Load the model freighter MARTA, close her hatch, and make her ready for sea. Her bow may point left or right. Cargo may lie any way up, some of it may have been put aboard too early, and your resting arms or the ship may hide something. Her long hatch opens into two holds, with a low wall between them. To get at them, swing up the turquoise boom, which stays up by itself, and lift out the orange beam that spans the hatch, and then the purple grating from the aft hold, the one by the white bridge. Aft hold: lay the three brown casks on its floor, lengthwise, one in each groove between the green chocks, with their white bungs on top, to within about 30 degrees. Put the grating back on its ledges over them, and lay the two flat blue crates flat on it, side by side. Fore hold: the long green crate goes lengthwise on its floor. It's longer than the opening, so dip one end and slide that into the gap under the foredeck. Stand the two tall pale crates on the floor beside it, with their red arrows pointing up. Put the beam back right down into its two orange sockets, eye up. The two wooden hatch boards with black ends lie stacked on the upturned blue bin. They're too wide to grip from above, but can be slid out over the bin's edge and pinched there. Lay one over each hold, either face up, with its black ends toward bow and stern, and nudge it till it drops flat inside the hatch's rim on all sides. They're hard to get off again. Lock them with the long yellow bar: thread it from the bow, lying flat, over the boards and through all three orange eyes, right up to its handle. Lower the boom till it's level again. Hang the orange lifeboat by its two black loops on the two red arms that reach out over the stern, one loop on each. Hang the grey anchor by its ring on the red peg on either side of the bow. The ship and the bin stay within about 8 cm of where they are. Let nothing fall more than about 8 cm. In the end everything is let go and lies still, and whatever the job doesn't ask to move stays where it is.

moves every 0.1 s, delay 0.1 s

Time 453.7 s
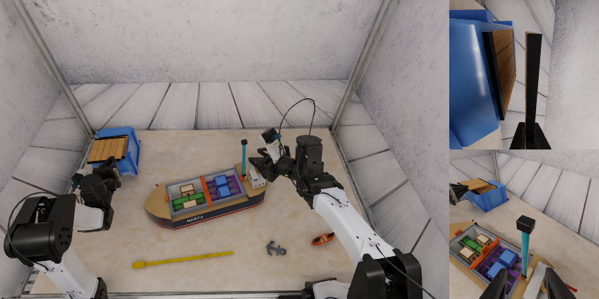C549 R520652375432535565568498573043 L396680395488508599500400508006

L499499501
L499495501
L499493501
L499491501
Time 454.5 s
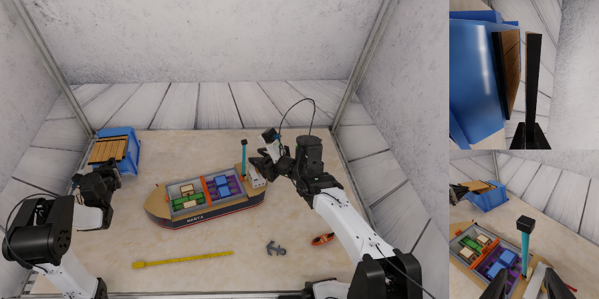C549 R520652375432535565568498573043 L396680395488510599500400510006

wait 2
L511491495495505503495
L521482489490511507495
L531475483486517510495
L538478480483521512495
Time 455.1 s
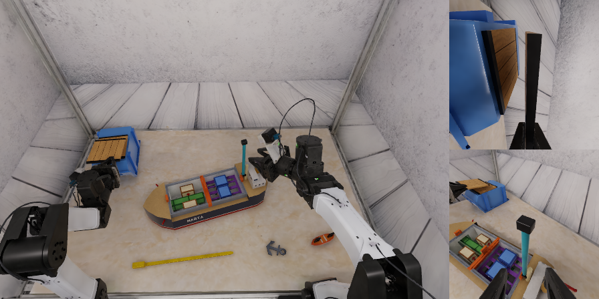C549 R520652375432535565568498573043 L398671392492511599503401512006

L543497479478523512495
L544513476474524512495
L544522474474525512495
L543522473475526512495
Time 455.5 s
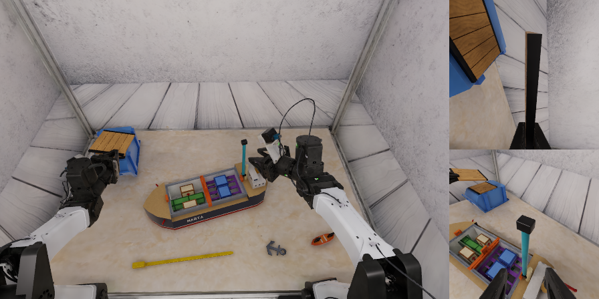C549 R520652375432535565568498573043 L409663387509525596517404523006

L543521472478527511495
L543519472480528510495
L544518470481528509495
L544516470483529509495
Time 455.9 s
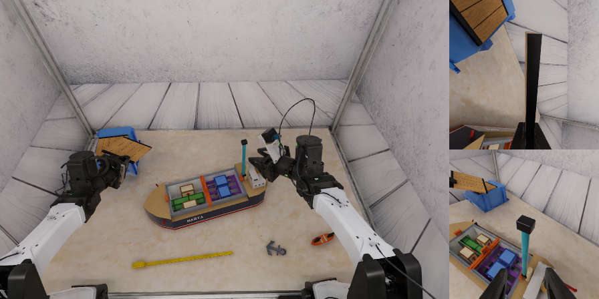C549 R520652375432535565568498573043 L420664381527543586532412534006

L544514469484529508495
L543513469485529507495
L543513468485530505495
L543515468485530504495
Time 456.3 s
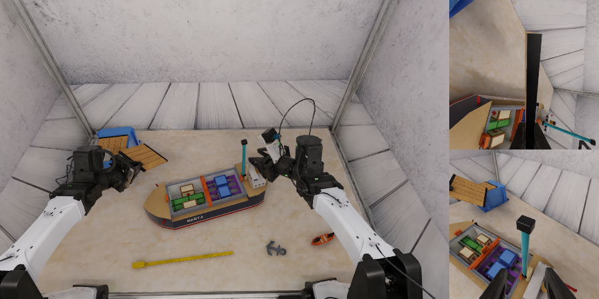C549 R520652375432535565568498573043 L432664374544554571547418533006

L543519467484531503495
L544520465484531502495
L543517465485531501495
L540513467487529500495
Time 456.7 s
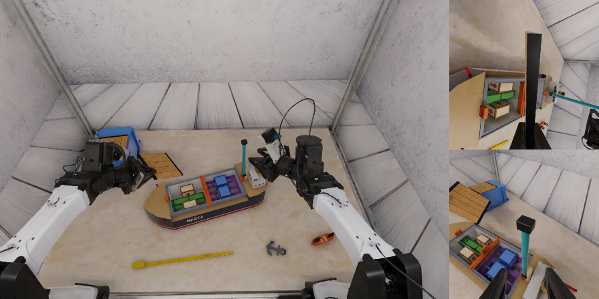C549 R520652375432535565568498573043 L444666367559563550558423529006

L531510472489523499495
L527509476490519498495
L524509479491516498495
L523509482492515498495
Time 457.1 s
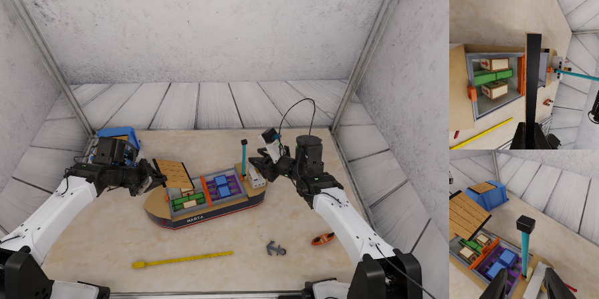C549 R520652375432535565568498573043 L452667361566566535562425523006

L517509486493512498495
L512509489494509498495
L509508491495506498495
L508508492496506498495
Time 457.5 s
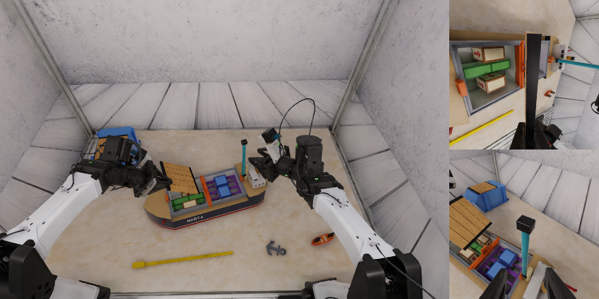C549 R520652375432535565568498573043 L455667359569567529564426521006

L508509493496505498495
L508510494496505498495
L508512494496505498495
L508514495496505498495
L508517494496505498495
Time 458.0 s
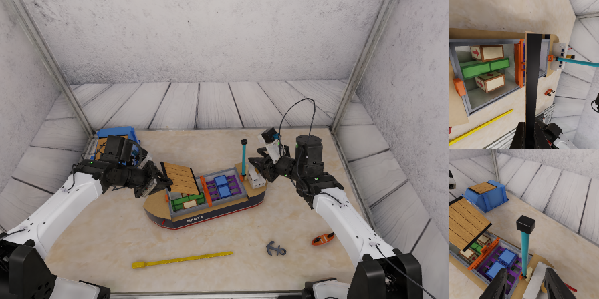C549 R520652375432535565568498573043 L455667359569566529563425520006

L508520494495504498495
L508520493495504499495
L508519493495504499495
L508517494495504499495
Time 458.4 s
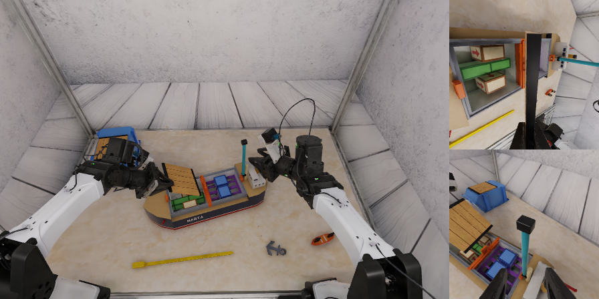C549 R520652375432535565568498573043 L456669359569566528564425519006

L506517494495504499495
L505516494495503499495
L505515494495503499495
L505514494495503499495
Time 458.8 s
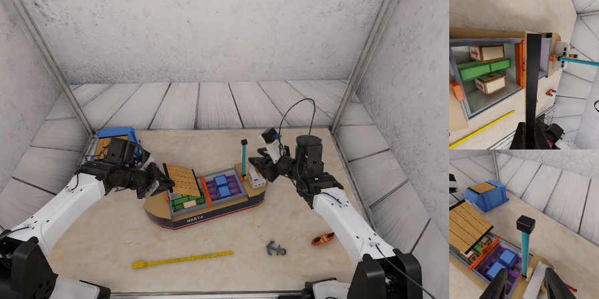C549 R520652375432535565568498573043 L456670359569566528564425519006

L505513494495503499495
L505512494496503499495
L504507495497503498495
L502502497
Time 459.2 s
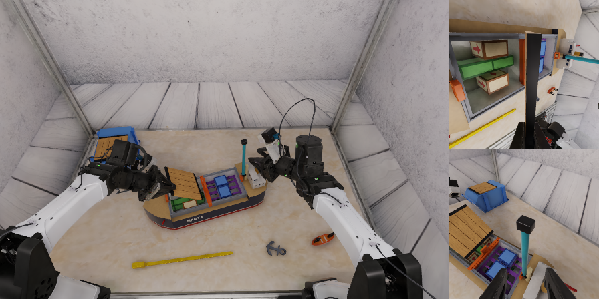C549 R520652375432535565568498573043 L457674358570567524564426522006

hold
hold
hold
hold
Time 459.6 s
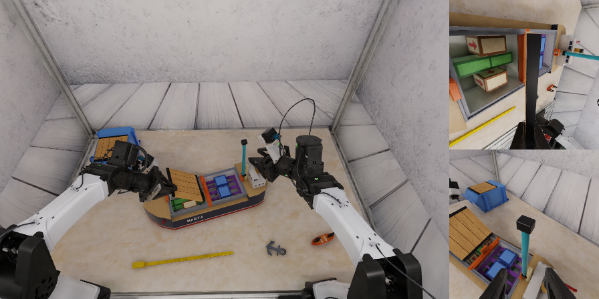C549 R520652375432535565568498573043 L458673357572566522563425520006

hold
L500502501
L502503501501501500495
L503505501
L503506501500501500495
